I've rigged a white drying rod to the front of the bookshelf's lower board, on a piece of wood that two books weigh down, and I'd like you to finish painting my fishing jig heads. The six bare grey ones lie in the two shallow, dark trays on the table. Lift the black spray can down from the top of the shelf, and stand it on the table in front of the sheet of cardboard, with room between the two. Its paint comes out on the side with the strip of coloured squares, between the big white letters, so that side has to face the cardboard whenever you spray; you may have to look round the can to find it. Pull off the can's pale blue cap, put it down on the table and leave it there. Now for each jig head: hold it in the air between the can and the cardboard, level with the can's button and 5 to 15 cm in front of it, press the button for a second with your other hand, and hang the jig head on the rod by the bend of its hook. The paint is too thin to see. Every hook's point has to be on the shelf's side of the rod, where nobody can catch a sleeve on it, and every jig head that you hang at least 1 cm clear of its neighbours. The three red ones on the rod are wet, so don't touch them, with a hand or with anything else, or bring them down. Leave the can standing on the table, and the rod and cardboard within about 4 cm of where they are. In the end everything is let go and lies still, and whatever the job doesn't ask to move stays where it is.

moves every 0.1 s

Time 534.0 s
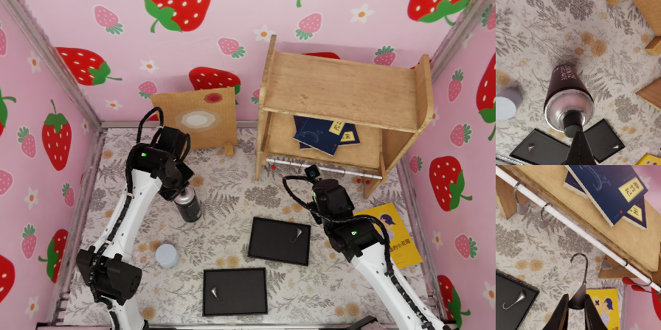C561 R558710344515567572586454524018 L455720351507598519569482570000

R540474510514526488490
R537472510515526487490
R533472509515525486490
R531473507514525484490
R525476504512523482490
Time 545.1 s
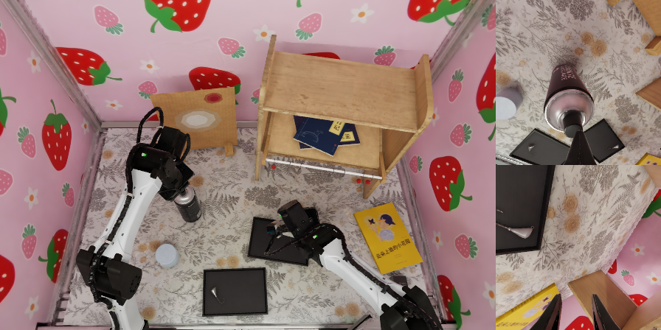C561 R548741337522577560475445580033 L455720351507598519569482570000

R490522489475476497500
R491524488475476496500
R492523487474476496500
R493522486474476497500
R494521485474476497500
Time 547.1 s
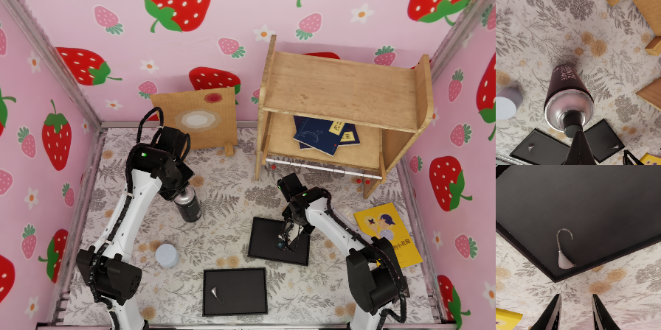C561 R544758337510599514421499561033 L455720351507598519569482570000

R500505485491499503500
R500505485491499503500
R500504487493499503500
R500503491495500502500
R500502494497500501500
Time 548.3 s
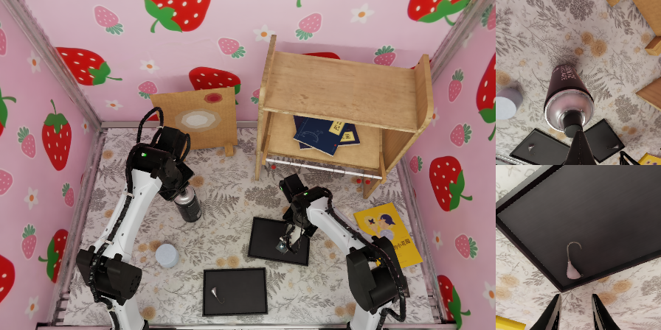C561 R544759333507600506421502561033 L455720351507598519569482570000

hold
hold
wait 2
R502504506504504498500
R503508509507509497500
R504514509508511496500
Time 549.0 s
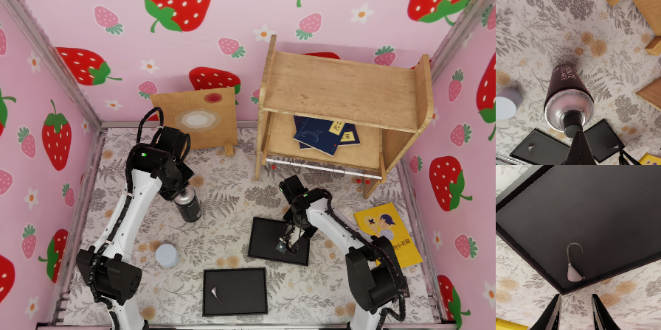C561 R545761333508599508423502564033 L455720351507598519569482570000

R503516509508511496500
R501514509508509497500
R499510507506505498500
R497507505504502499500
R497506504
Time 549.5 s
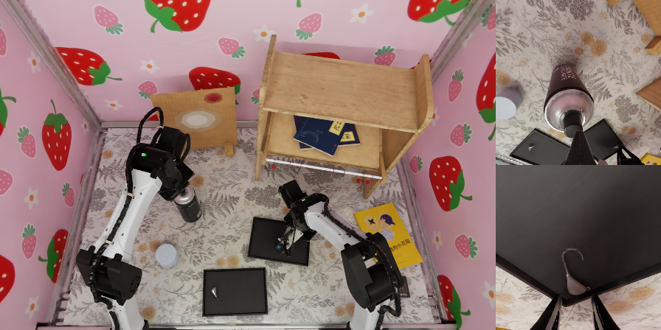C561 R547767334513599511429501570033 L455720351507598519569482570000

R497508501
R498508500501500499500
R498508499
R497504501
R497502501
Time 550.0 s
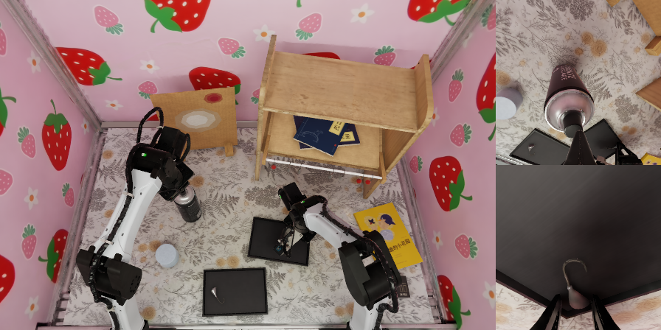C561 R547770334514598511429502570033 L455720351507598519569482570000

R497500501
R497500501
R497500501
R497500501
R497500501
R497500501
R498500502
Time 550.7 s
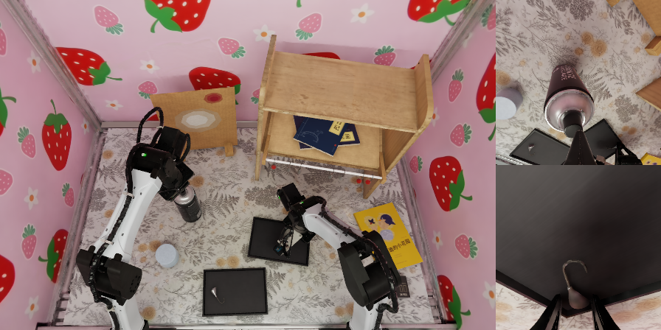C561 R547770334515598512429503570033 L455720351507598519569482570000

R498500502
R498500501
R497500501500500501468
R497499500500500501468
R498499498499500500484
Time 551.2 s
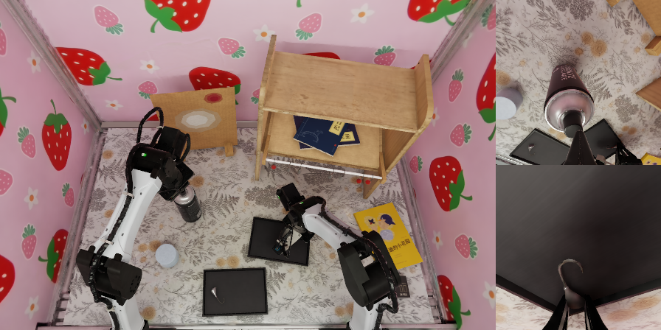C561 R546770335515598513429501570018 L455720351507598519569482570000

R499499498498500500484
R499499498498500500484
R500499498
R500499498
hold
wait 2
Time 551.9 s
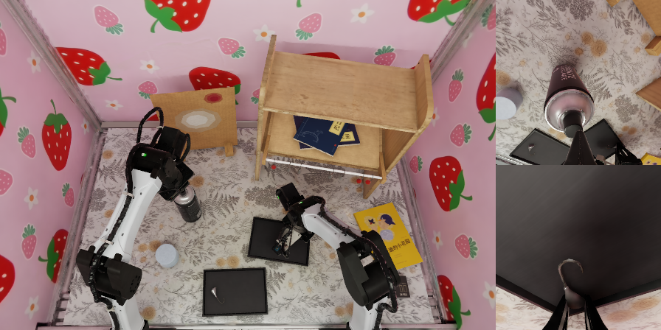C561 R546770334515598512429502570018 L455720351507598519569482570000

hold
hold
hold
hold
hold
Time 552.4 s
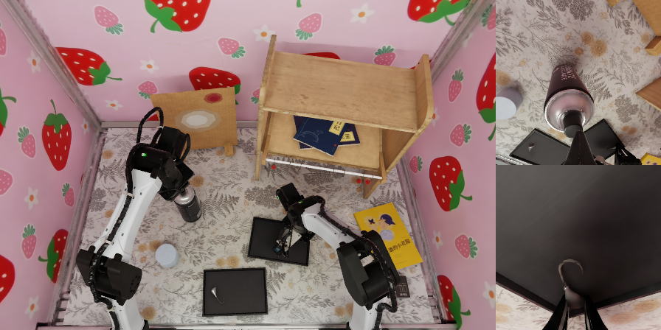C561 R546770334515598511429503570018 L455720351507598519569482570000

R500499502
R499499502
R499490499501503500490
R499482496500507499490
R492483492500514500490
R484486489502521500490
R480491485502526500490
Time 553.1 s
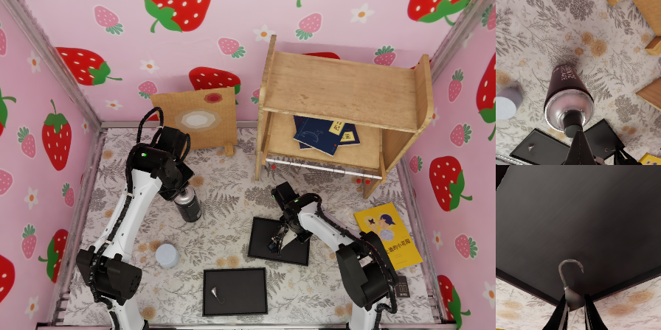C561 R542766332516598509438503579018 L455720351507598519569482570000

R480494483502529499490
R482496483501531499490
R484499483501532499490
R484500482500532498490
R484500483500532499490
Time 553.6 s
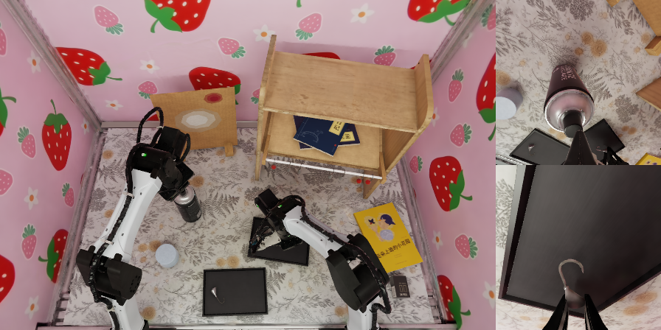C561 R534765326519598504468502595018 L455720351507598519569482570000

R488499488500524499490
R490499489500520500490
R490500491500517500490
R488500491500514500490
R489500493500511500490
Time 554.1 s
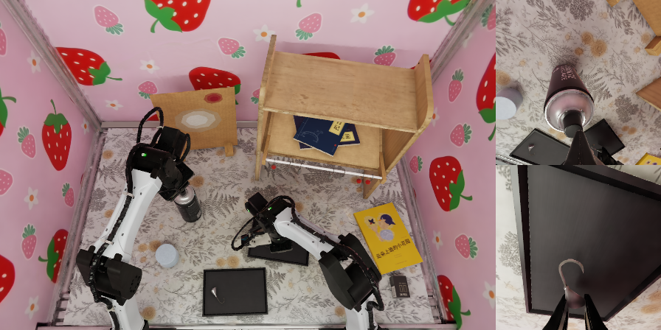C561 R529765322520598500490502599018 L455720351507598519569482570000

R493503496501507500490
R497505499501503500490
R498506500
R499508500
R500510499
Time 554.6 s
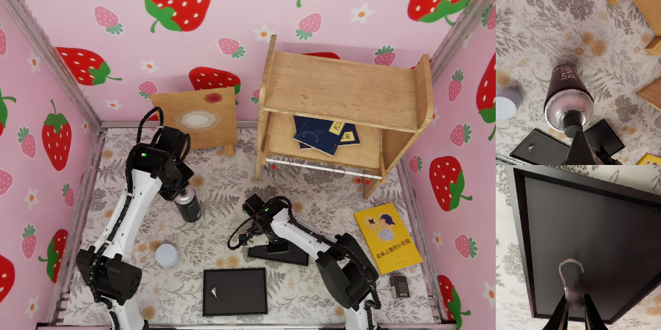C561 R528766322520598500494502600018 L455720351507598519569482570000

R500509499
R501508498
R500506498
R500506498
R501506498
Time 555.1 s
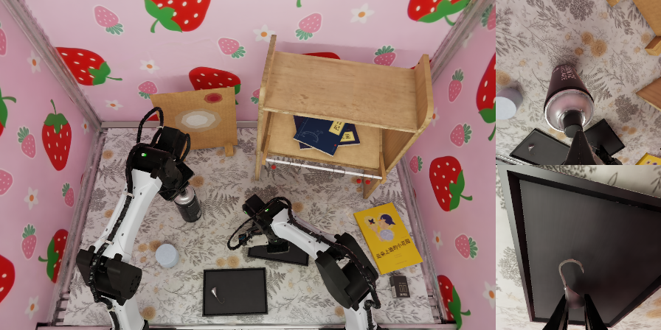C561 R528767322519598500494501600018 L455720351507598519569482570000

R501506497
R501504498
R500502499
hold
hold
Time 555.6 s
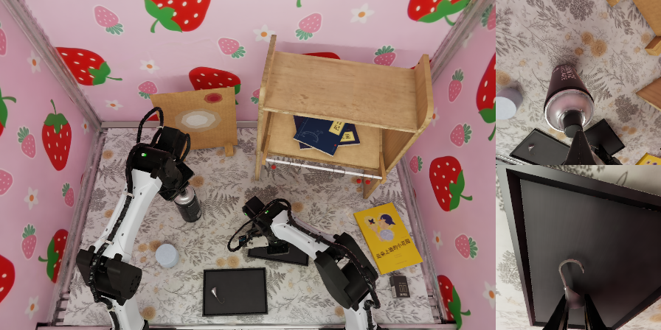C561 R528768321519598500494501600018 L455720351507598519569482570000

R501502500
R501504500
R501503500
R500502500
R500501500499500499514
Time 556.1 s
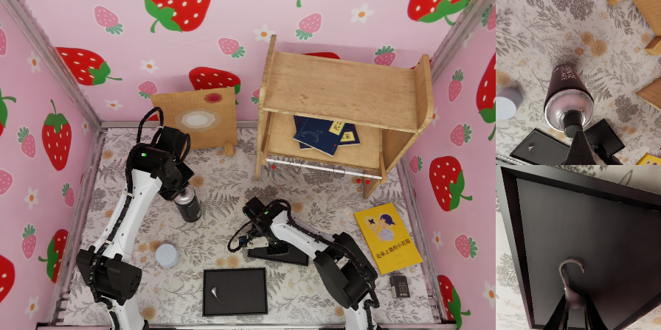C561 R528769321520598500494501600018 L455720351507598519569482570000

R501500499499500499513
R500490500499500501511
R498478500499499503500
R495476501499499511500
R492476504500499520500
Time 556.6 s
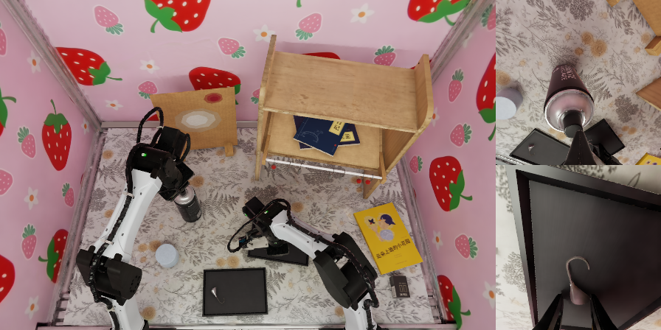C561 R527768320517598498493504600030 L455720351507598519569482570000

R490476505501498527500
R491479506501498530500
R488481506501497531500
R486482506501496532500
R486481506502497532500
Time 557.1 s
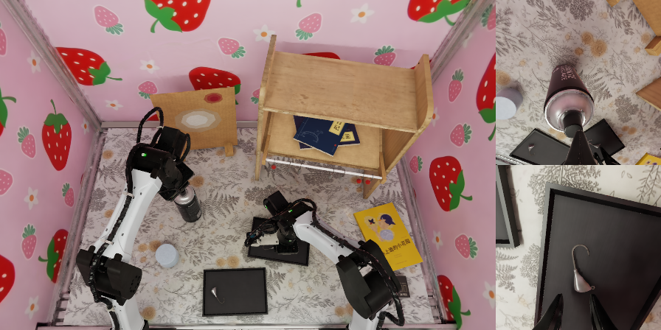C561 R527765320487599494494505600030 L455720351507598519569482570000

R486479506503497532500
R486478506504497532500
R486477507504497533500
R490479507504498528500
R494481507504499524500
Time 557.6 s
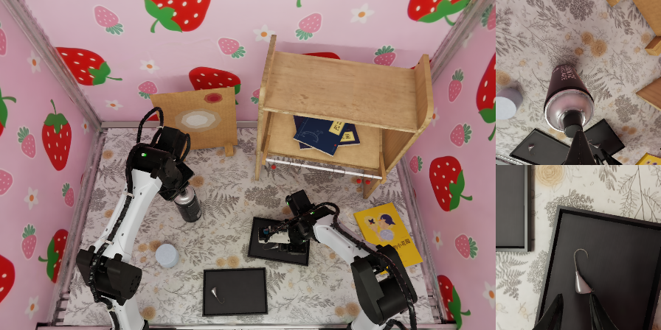C561 R527764320458591493495505600030 L455720351507598519569482570000

R496482506504499520500
R495482505504499515500
R494482506505498511500
R493483506505498509500
R495484505505498507500
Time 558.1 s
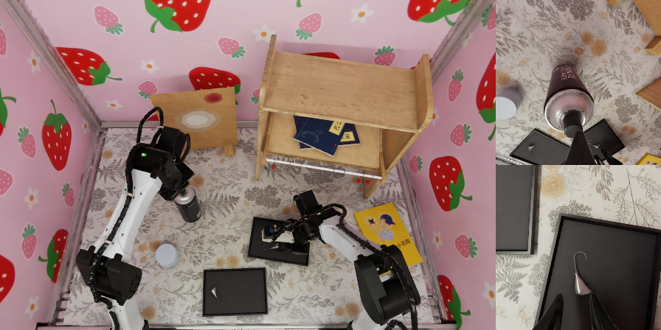C561 R527763320449586493495505600030 L455720351507598519569482570000

R496485505505499506500
R497485505504499506500
R498487504504499505500
R499493503502500503500
R499497501
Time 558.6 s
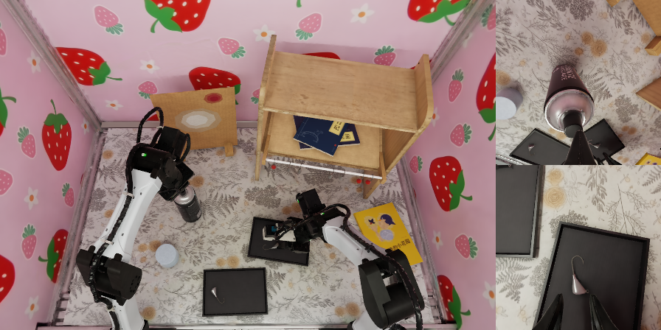C561 R526759321445583495493501600030 L455720351507598519569482570000

hold
hold
hold
R499505503501501500500
R497509506502502500500
R496515506
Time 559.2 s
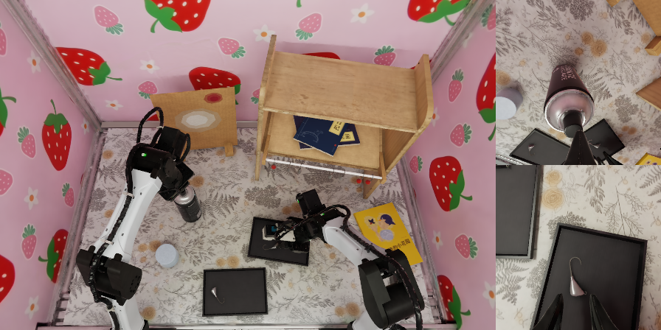C561 R526760321444583497494499600030 L455720351507598519569482570000

R495519506
R497521505499502500500
R498523501498502499500
R499521498497502498500
R500519498497502498500
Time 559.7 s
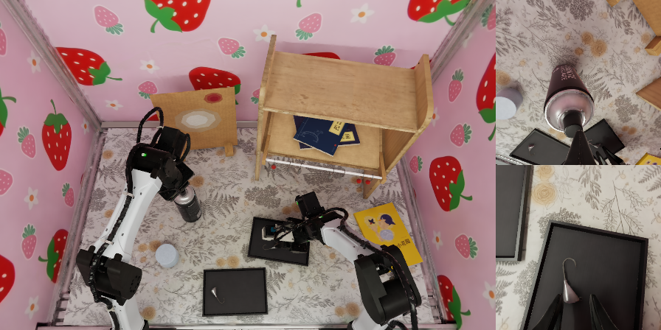C561 R525764323443582499495497600030 L455720351507598519569482570000

R500519498496501498500
R500520496496501498500
R501520495495501497500
R501516495496501498500
R500513497496501498500
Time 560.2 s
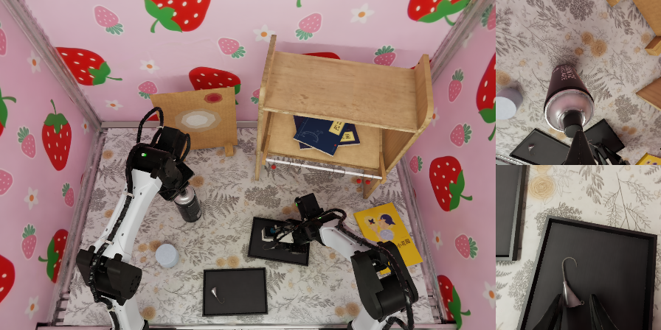C561 R525767322443582499495498600030 L455720351507598519569482570000

R500511497497501498500
R500511497497500498500
R500511497497500498500
R500511497496500498500
R500509497497500498500
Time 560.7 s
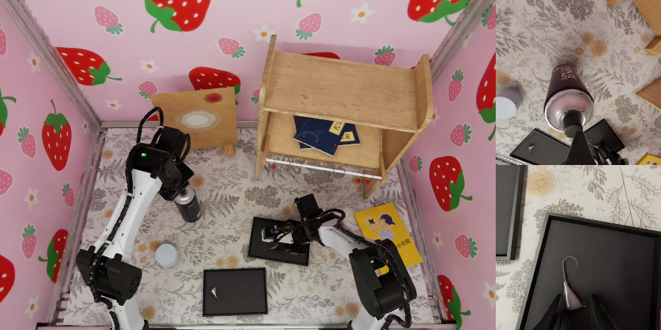C561 R526769322444583497496501600030 L455720351507598519569482570000

R499505498
hold
hold
hold
hold
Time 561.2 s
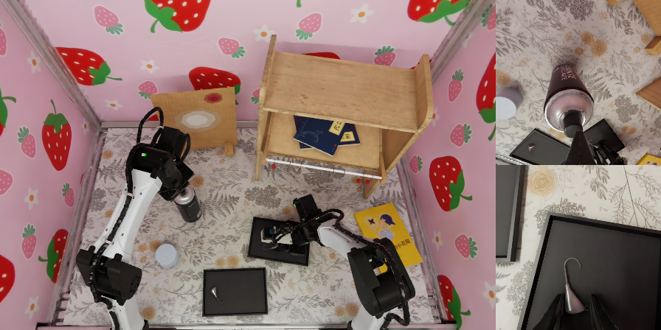C561 R525769321444583496495501600030 L455720351507598519569482570000

hold
hold
R500501500500501499471
R500501499500501499471
R500501499500500499484
R500501499500500499484
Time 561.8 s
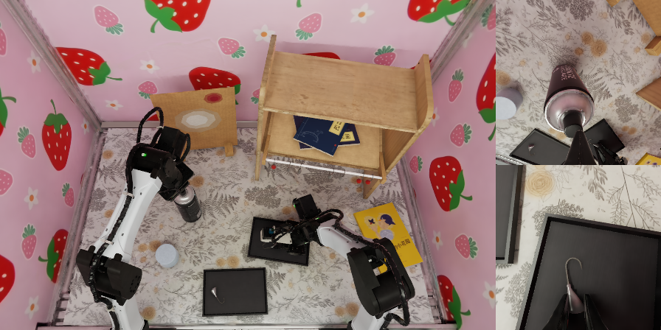C561 R525769322444583497496501600018 L455720351507598519569482570000

R501501499500500499484
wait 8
R501493498499500499490
R501486496498501499490
R494472505496508503490
R486459514495514507490
R476452528496519512490
R469451535498521516490
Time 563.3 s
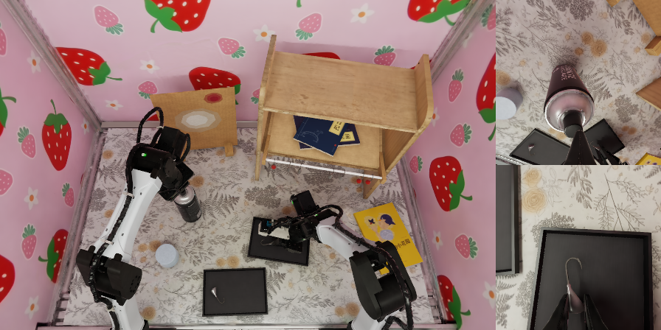C561 R523764324444583498509508599018 L455720351507598519569482570000

R472459529499517516490
R468461528497517518490
R463459531497518519490
R466461529499514518490
R463463528498515518490
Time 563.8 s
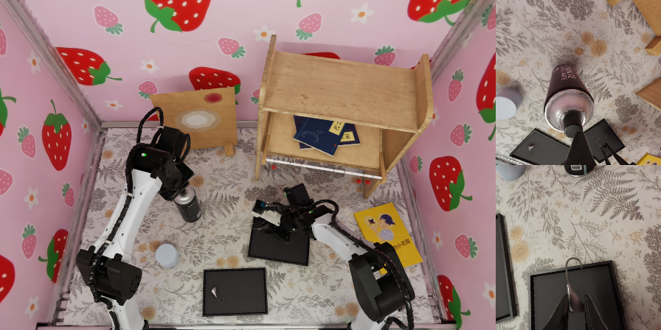C561 R514756333437577508530515594018 L455720351507598519569482570000

R461466527495516518490
R465470524495514516490
R462467525496514516490
R460466525496516515490
R460466526497516514490
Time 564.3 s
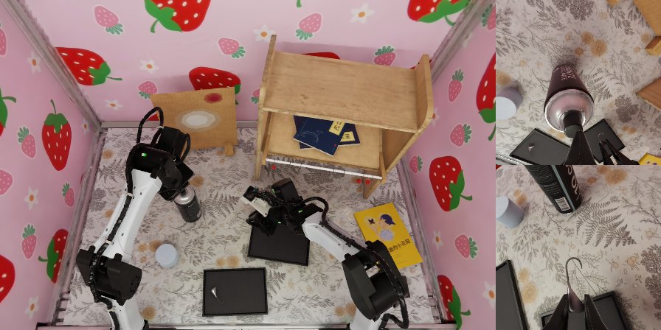C561 R502751338431571514545527585018 L455720351507598519569482570000

R458464527498517514490
R459463529497518515490
R460462530497518515490
R460460533497517516490
R460459535496517518490
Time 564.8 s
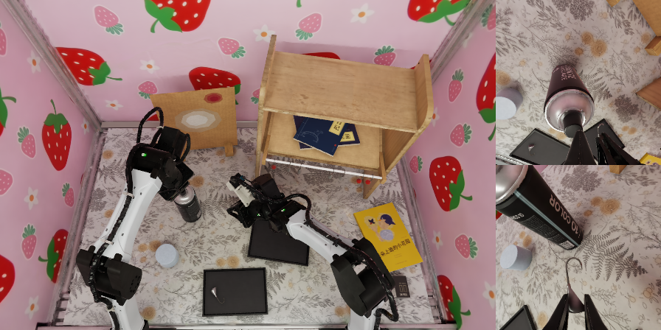C561 R487743344428565523558539572018 L455720351507598519569482570000

R465461533497515517490
R467461535496514519490
R467461536495514520490
R472463534496511519490
R472462535495511520490
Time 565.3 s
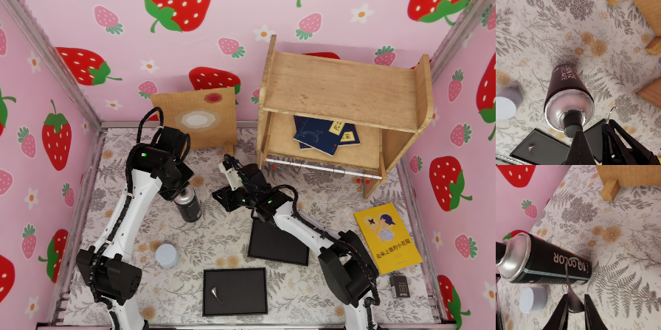C561 R477737354424557530563555555018 L455720351507598519569482570000

R472460537494511522490
R475463532496509520490
R476463533496508520490
R477465533495507520490
R478465533496506520490
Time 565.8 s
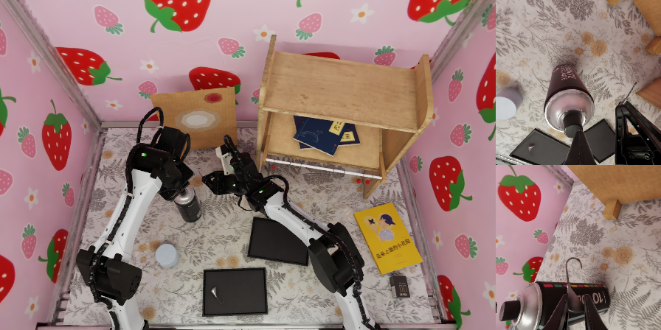C561 R468732365419548535559571539018 L455720351507598519569482570000

R479467528498504518490
R482470522500502515490
R483470520502501513490
R485471517504500512490
R487473514504499511490
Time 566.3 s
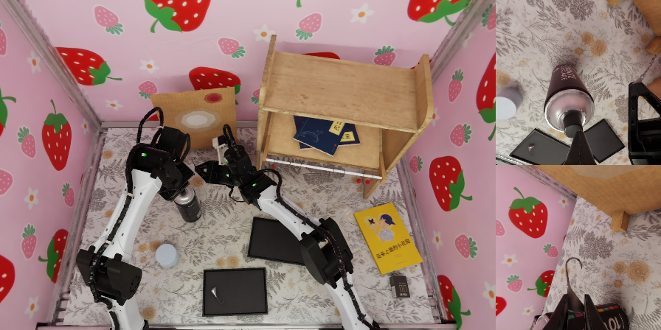C561 R463730372417542537554578531018 L455720351507598519569482570000

R488475512505499510490
R487475511505498510490
R487474511505498510490
R487473510506498510490
R489474508506498509490
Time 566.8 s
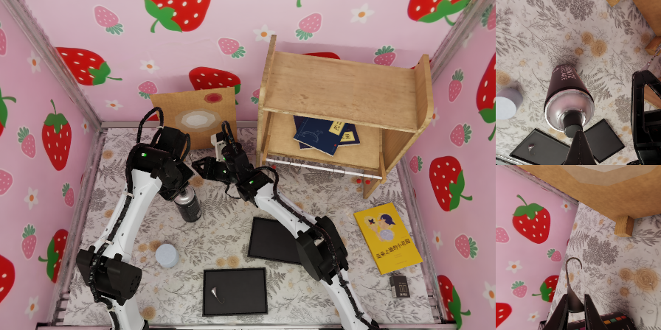C561 R461729375417540538552581528018 L455720351507598519569482570000

R491475506506497508490
R493475505507497507490
R494476504507497507490
R494477504507497506490
R494477504507497506490
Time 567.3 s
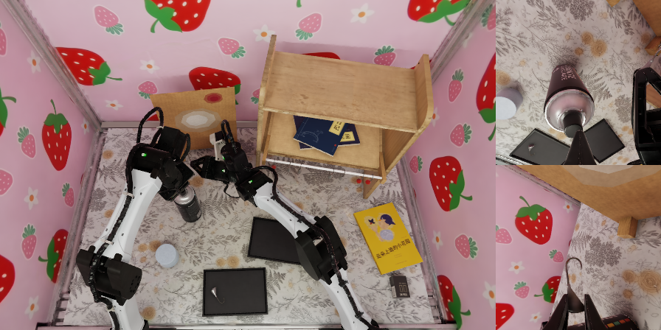C561 R459728376416538538550582529018 L455720351507598519569482570000

R495479504506498506490
R497485503505498504490
R499492502503499502490
R500497502
R501499502
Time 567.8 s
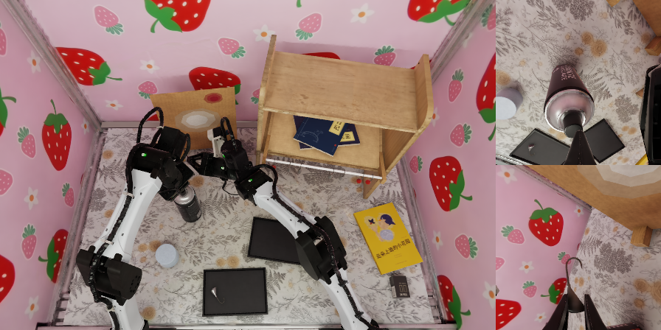C561 R458723376413532538545582534018 L455720351507598519569482570000

R502502502
R502503501
R502502501
R501502501
R501502501
R501502500
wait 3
L500504500
L499508500500499500500
L499510499
L499508499500499500500
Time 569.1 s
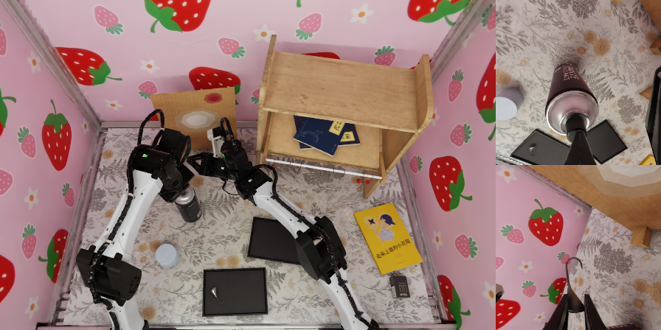C561 R458723376413532538545582535018 L455722351507598518569483570000

L499508498498500501500
L499511497496500501500
L498518494493500502500
L497524491490500503500
L497524491490500503500
L497528488488500504500
L496533486486500505500
L495536484484500505500
L494536484484499505500
L494538482483499505500
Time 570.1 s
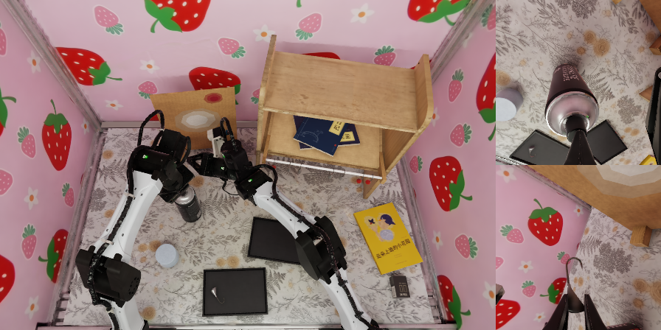C561 R458723376413532538546582534018 L455723351507598518569482570000

L494540480481500506500
L494541479480500506500
L493543477479500506500
L493545476478500507500
L493545476478500507500
L493545476478500507500
L492545476478499507500
L492545476478499507500
L492545476478500507500
L493545476478500507500
L493545476478500507500
L493545476478500507500
L492545476478499507500
L492545476478499507500
L492545476478499507500
L492545476478500507500
L492545476478500507500
L493545476478500507500
L493545476478500507500
R500498501 L495532483484500505500
R500497502501501501490 L496518490490499503500
R500497502 L497517491491499503500
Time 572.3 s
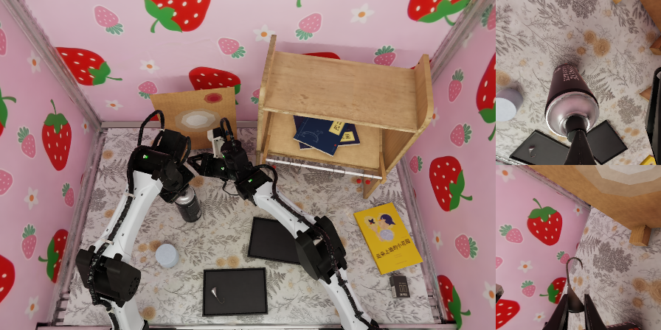C561 R458724376413533538546582534018 L455723351507598518569482570000

R511492497505505501490 L499503497496500502500
R521487492508509501490 L500491503501500500500
R520482492508509502490 L500492504
R521459491512511505490 L500493504
R522447487515513507490 L501497503
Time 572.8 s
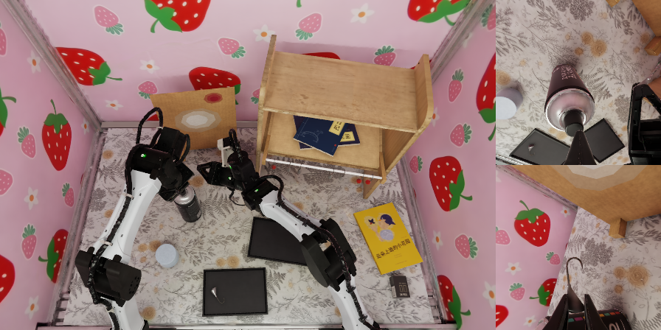C561 R466729372419537546553580530018 L455720351507598519569481570000

R528449478514515507490
R518454483512511507490 L500501502
R519456486510510509490 L500501503
R524460489508511509490 L500501503
R533466484505512509490 L500501502
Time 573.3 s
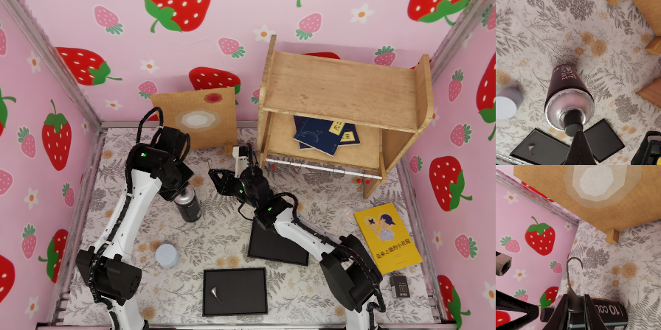C561 R477720363425530559555578529018 L455720351507598519569482570000

R524466489505509509490
R525461492506509511490
R529461493505509512490
R537465491504510512490
R529467494504508511490
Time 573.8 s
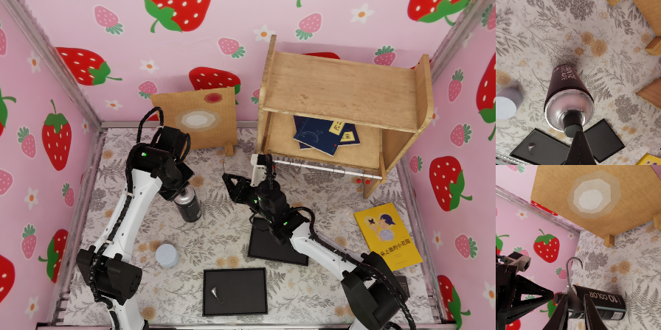C561 R488713357429524567551582525018 L455720351507598519569482570000

R532465498505509512490
R534467497505509512490
R541470494504510513490
R533471496504508512490
R533469497506509513490
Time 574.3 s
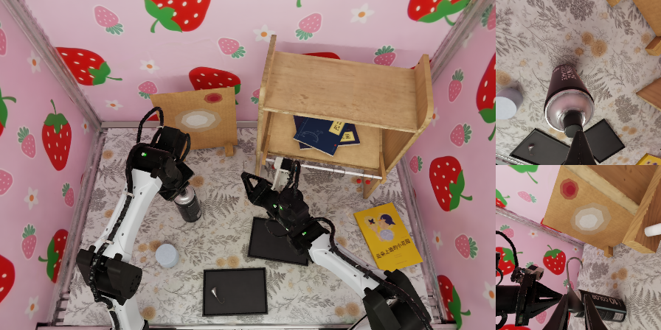C561 R501706355435515575545586522018 L455720351507598519569482570000

R535471496506509514490
R543474494506511514490
R535474497505509513490
R536474497507510513490
R538477497508510514490
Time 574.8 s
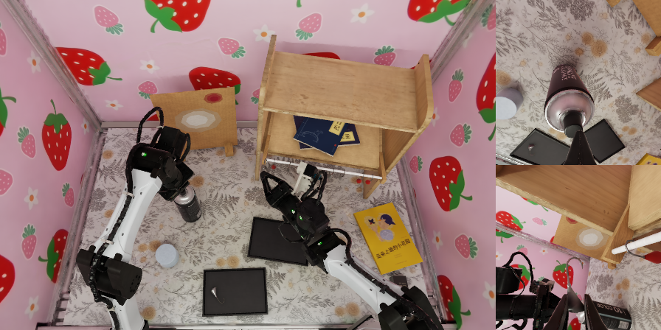C561 R514702353443505582537590521018 L455720351507598519569482570000

R546483496508512514490
R535482498507510512490
R534484499508510512490
R536489500509511511490
R542496500508512511490
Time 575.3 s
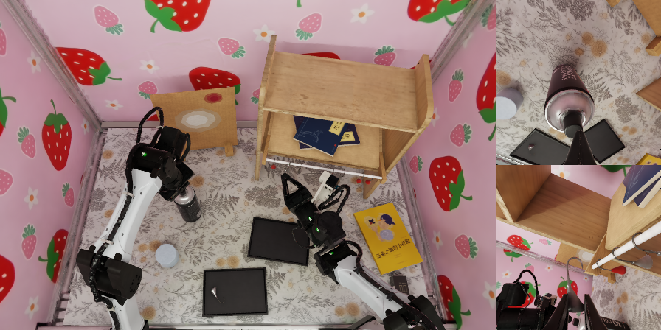C561 R529703352455496589531593519018 L455720351507598519569482570000

R532493501507510509490
R524491504507507508490
R518491507506505507490
R518499509504505505490
R515506510502504504490
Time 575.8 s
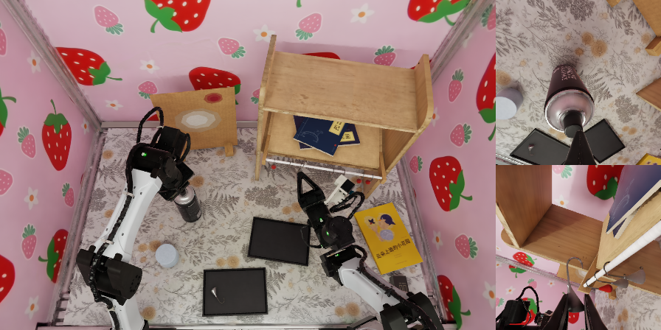C561 R539704354464490593527594521018 L455720351507598519569482570000

R512509508501503503490
R510506506502502503490
R508503505502502502490
R507502505502501502490
R506503505502501502490
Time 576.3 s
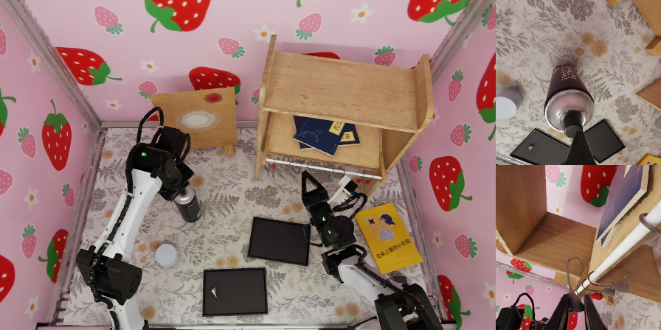C561 R542707356468489594527594520018 L455720351507598519569482570000

R507505506501502502490
R505505504
R503502503
R502501502
R502501502
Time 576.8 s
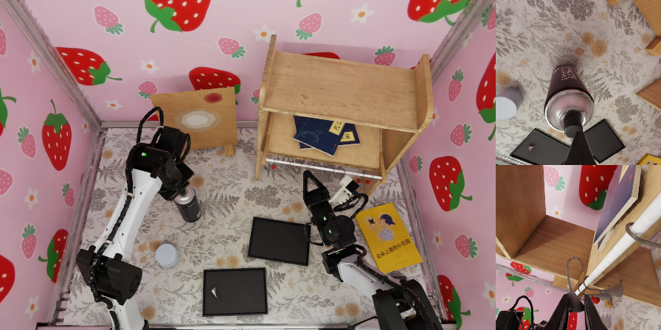C561 R544707357469488594527594520018 L455720351507598519569482570000

R502502502
R501502502
R501502501
hold
hold
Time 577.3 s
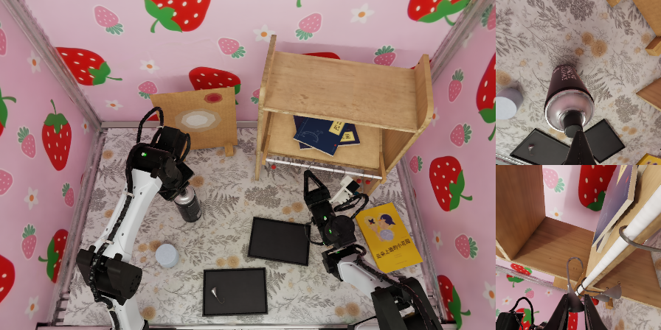C561 R544708357470488595526594520018 L455720351507598519569482570000

hold
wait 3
R500501501
R501502502501499500490
R501504503
R501505503
